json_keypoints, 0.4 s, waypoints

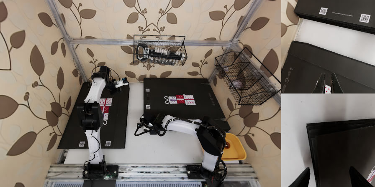R 276 -23 54, 44 -4 -90, 90 -1 44, 66. L 494 219 177, 32 -49 -81, -94 -30 -19, 9. Camera -123 79 885, 64 -1 -77, -1 -100 1
{"right": {"points": [223.0, -18.6, 161.3, 237.4, -22.7, 34.7, 314.2, -23.3, 72.5]}, "left": {"points": [455.2, 276.8, 274.5, 480.2, 214.3, 174.1, 507.0, 222.8, 179.5]}}

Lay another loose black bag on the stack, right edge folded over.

{"right": {"points": [211.4, -16.5, 136.8, 240.5, -17.0, 15.1, 302.2, -18.5, 50.7]}, "left": {"points": [455.2, 276.8, 274.5, 480.4, 214.4, 174.1, 506.8, 222.8, 179.5]}}
